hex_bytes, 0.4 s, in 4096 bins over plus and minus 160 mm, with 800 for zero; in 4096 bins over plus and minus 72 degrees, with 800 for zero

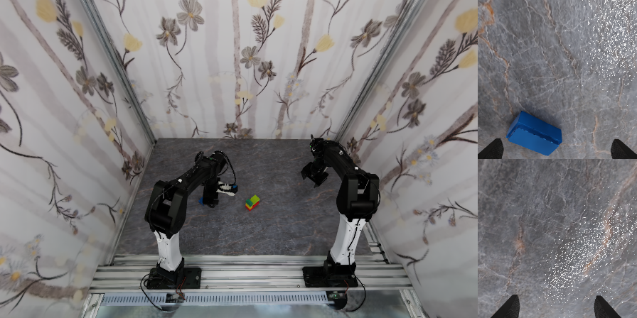R 363 812 524, 0 100 -1, 65 -1 -76, 59. L -113 827 443, -2 100 -4, 0 -4 -100, 88. Camera 899, 1 77 64, 100 -1 0

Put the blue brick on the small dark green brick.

8008008008008008005EA66F7D188A7E77F692511B
